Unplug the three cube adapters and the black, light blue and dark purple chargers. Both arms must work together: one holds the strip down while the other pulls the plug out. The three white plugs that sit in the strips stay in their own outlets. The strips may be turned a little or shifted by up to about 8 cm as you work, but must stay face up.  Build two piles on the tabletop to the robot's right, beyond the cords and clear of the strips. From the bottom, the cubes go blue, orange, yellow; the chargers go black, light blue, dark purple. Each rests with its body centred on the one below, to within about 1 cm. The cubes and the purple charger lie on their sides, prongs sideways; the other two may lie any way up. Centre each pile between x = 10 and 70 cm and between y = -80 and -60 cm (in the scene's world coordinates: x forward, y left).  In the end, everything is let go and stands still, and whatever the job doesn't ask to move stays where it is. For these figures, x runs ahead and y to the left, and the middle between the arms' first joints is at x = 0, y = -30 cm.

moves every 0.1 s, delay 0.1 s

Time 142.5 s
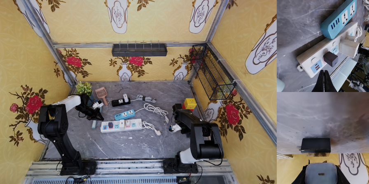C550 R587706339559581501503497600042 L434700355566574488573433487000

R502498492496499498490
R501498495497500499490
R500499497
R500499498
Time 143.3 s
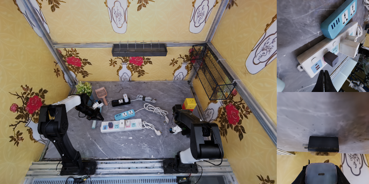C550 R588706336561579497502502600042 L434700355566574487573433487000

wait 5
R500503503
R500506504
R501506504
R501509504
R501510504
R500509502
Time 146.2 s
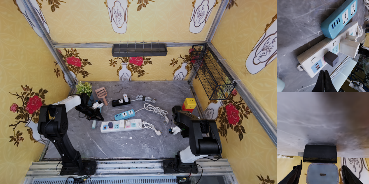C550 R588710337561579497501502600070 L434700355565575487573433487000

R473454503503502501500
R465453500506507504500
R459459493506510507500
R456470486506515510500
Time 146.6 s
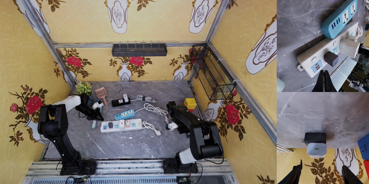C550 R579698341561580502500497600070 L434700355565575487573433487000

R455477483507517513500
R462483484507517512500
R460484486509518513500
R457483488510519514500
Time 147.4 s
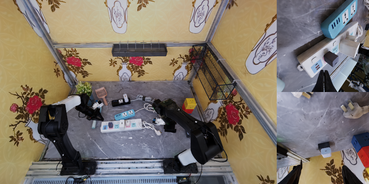C550 R555689337545589504523483596070 L434700355565575487573433487000

R458483492510518515500
R456483491511519515500
R459484492510517514500
R458484493510518515500
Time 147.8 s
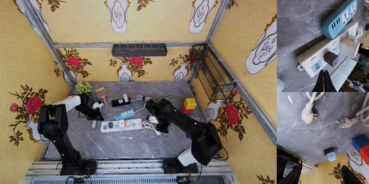C550 R542686336536593509537476590070 L434700355565575487573433487000

R457483493510519515500
R459484494509517514500
R457485494509518515500
R456486495509519515500
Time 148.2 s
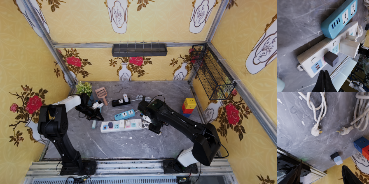C550 R530682335527595516550472582070 L434700355565575487573433487000

R459487495508517514500
R455490498509517515500
R453493500510518515500
R452495502510517515500
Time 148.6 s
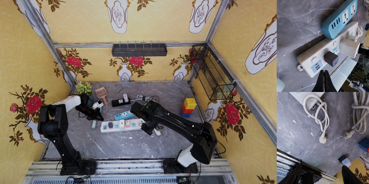C550 R519679333520596521563471572070 L434700355565575487573433487000

R450499505511516516496
R449501508512517516500
R446503510512517517500
R458500510510513514500
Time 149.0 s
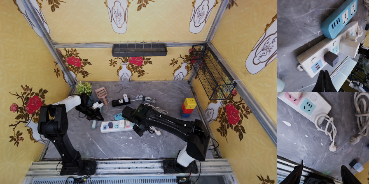C550 R507682333515595526573472562067 L434700355565575487573433487000

R458500511511513514500
R455500512512513514500
R447502512513514515500
R456500511510511514500
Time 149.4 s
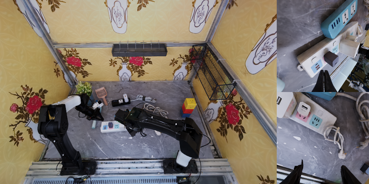C550 R496685334511594532581473552067 L434700355565575487573433487000

R456499511511512515492
R454499512512513515492
R446502512513514516500
R455501510510511514500
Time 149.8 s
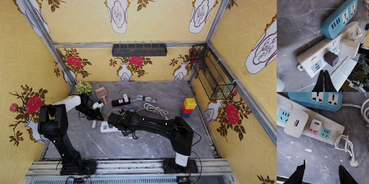C550 R485689336507592539588476542059 L434700355565575487573433487000

R457500510511512514500
R454498511512513515500
R446500512513513517500
R456499509510511514500
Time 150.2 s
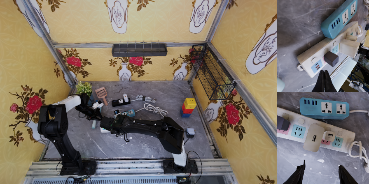C550 R474693337504589546593480531059 L434700355565575487573433487000

R458499509510511514493
R459497510511512514493
R457497510511511514500
R461499507510510513500
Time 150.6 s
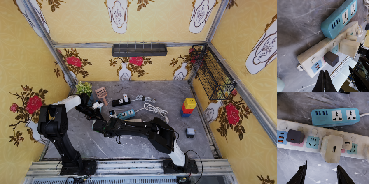C550 R463696339501585553597485522053 L434700355565575487573433487000

R471496506508508511500
R475494506507507510500
R477493506506506509500
R476493505506506509500
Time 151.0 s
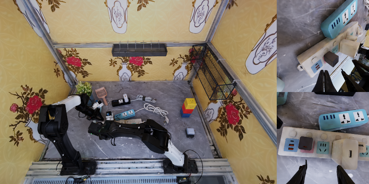C550 R457698340500582557598490515053 L434700355565575487573433487000

R478495503506505508500
R480495502505504507500
R481495502505504507500
R481495503505504507500
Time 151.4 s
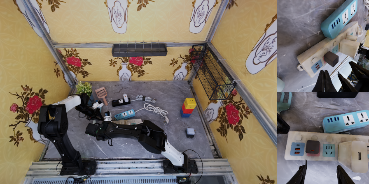C550 R453699341499580560599492512053 L434700355565575487573433487000

R483495503505504507500
R485494502504503506500
R487493501503502506500
R488492501503502506500
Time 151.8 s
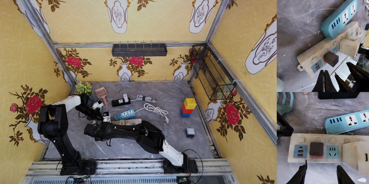C550 R451700341499579561599494509053 L434700355565575487573433487000

R489492501503502505500
R489492501503502505500
R490492501503501505500
R493495500502501503500
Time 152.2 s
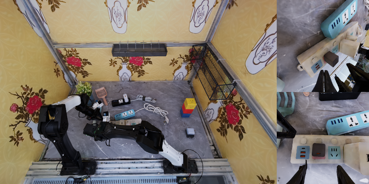C550 R449699342498579562600496508053 L434700355565575487573433487000

R496497500
R497498501
hold
hold
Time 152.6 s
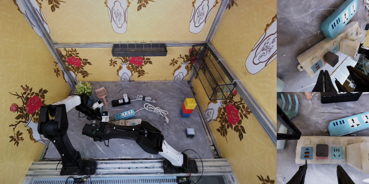C550 R448698342497578563600498507053 L434700355565575487573433487000

hold
hold
hold
hold
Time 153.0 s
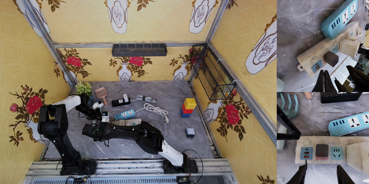C550 R448698342497577563600498507053 L434700355565575487573433487000

hold
R500504504 L501507499500501500500
R499509508500501500500 L503514498
R499515514 L505522498500502501500
R498518517 L506526499
R500513515 L505522502
R500512514 L505522501
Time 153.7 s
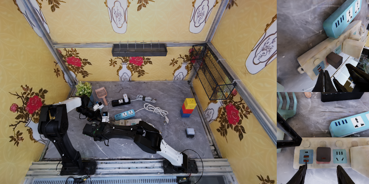C550 R447702344498577563600498506053 L434704354565575487573433487000

R500511511 L504520502
R500513509 L504519501
R502515507 L503519501
R503515507 L502519500
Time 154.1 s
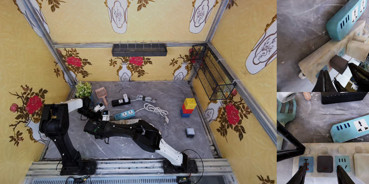C550 R446704347496577564600500506053 L435708354565575488574434486000

R504514507 L501519500
R505513505 L501516499
R505511503 L500516500
R505510501 L500516500
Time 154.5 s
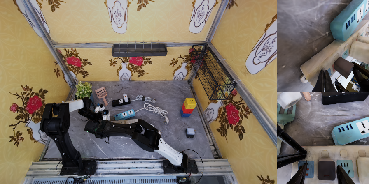C550 R445705349496576565600500506053 L435710354565575488574434486000

R505509500 L500515499
R506509500 L500513499
R506509500 L500513498
R505508500 L501513498
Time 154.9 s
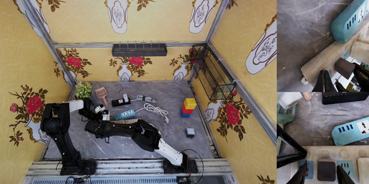C550 R446706349496576564600500506053 L435711354565575488574434486000

R503505500 L501514498
R500503499 L501513498
R500502499 L500513499
L498513498
